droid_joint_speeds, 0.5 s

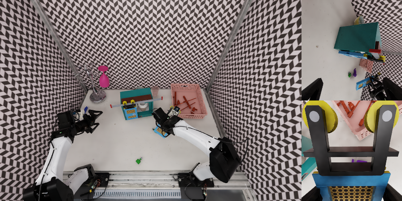R joints 41 83 61 -42 32 69, 310 -157 146, 62 -16 -77, -51 -83 -23, 86. L joints 17 57 45 -31 43 -47, 295 275 206, 71 -49 -50, 31 -42 85, 93. Camera -119 -55 878, 64 1 -77, 0 -100 -1

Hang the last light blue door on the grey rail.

[0.21, 0.13, -0.07, 0.58, 0.11, -0.66, 0.52, 0.00, 0.00, 0.00, 0.00, 0.00, 0.00, 0.00]
